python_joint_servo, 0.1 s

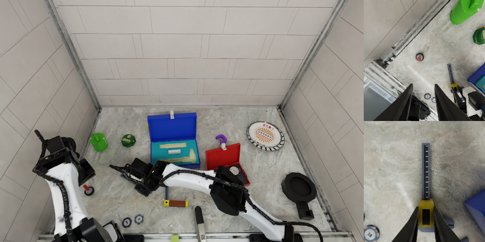R joints 67 143 121 -43 2 5, 231 231 26, 19 37 -91, 88 -47 -1, 26. L joints 35 67 62 -69 -1 -12, 195 435 176, 22 17 -96, 71 -71 4, 41. Camera -122 66 886, 65 -1 -76, -1 -100 1
right.servo_j([1.178, 2.501, 2.112, -0.744, 0.040, 0.091])
right.gripper.move(0.026)
left.servo_j([0.603, 1.166, 1.081, -1.198, -0.025, -0.211])
left.gripper.move(0.041)

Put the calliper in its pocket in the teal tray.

right.servo_j([1.173, 2.467, 2.171, -0.856, 0.032, 0.078])
right.gripper.move(0.019)
left.gripper.move(0.042)
